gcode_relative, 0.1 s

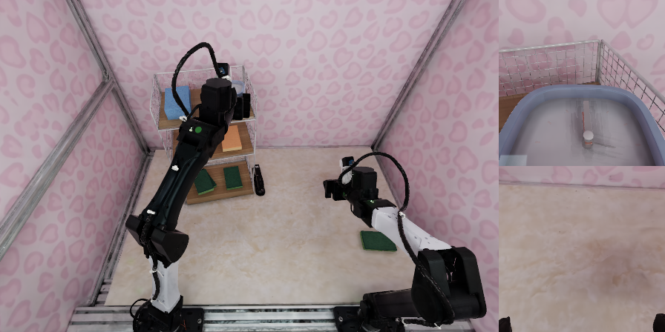R 416 -270 162, 81 7 -58, 9 -100 0, 92. L 519 115 466, 97 -10 -23, -10 -99 1, 90. Camera -113 57 894, 64 0 -77, -1 -100 -1

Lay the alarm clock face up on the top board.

T1 G91 G1 X0.0 Y0.0 Z0.0 A0.0 B0.0 C0.0 S93.2
T2 G91 G1 X1.2 Y-0.1 Z-1.9 A0.0 B0.0 C0.0 S76.7
